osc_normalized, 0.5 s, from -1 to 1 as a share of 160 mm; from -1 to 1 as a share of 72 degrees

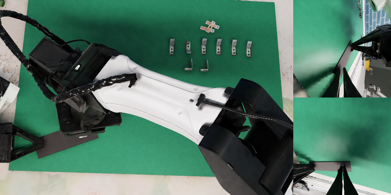R 228 42 24, -5 11 -99, 18 -98 -12, 1. L 198 133 19, 9 -85 -52, -19 -53 83, 6. Camera 1 -3 854, 32 -8 -94, -4 -100 7

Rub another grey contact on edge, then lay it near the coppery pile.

[-0.153, 0.421, -0.006, -0.009, -0.002, -0.005, 1.00, 0.000, 0.000, 0.000, 0.004, 0.002, 0.000, 0.84]
